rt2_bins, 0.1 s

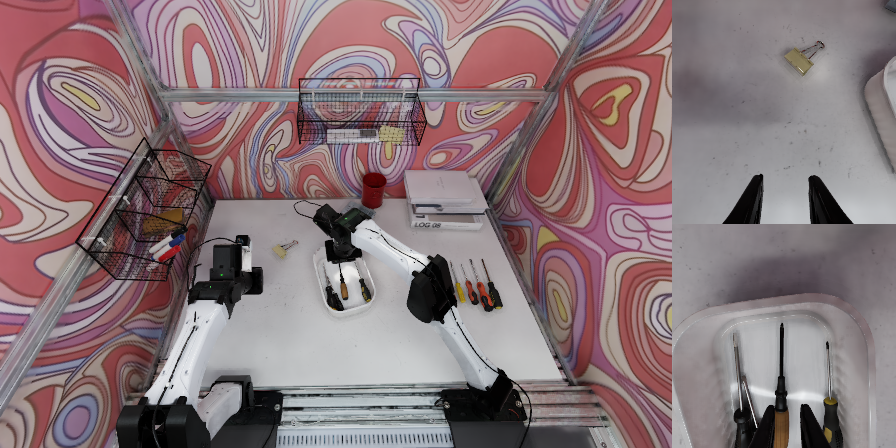R 398 43 93, 25 2 -97, 13 -99 2, 17. L 296 296 164, 63 -1 -78, -1 -100 1, 31. Camera -129 68 898, 64 -1 -77, -1 -100 0

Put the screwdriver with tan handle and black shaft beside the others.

0 127 128 118 128 129 128 204 128 128 128 128 128 128 171
